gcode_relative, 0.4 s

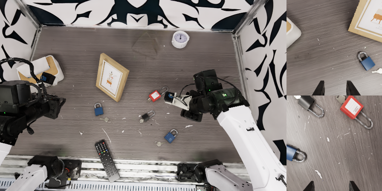R 247 -217 139, 16 21 -97, 96 -26 10, 47. L 254 276 168, 56 -14 -82, -26 -97 -1, 32. Camera 66 -47 777, 34 0 -94, 3 -100 1

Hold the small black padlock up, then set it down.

T1 G91 G1 X2.2 Y-28.5 Z12.8 A1.3 B-1.0 C-11.2 S47.8
T2 G91 G1 X0.0 Y0.0 Z0.0 A0.0 B0.0 C0.0 S32.4
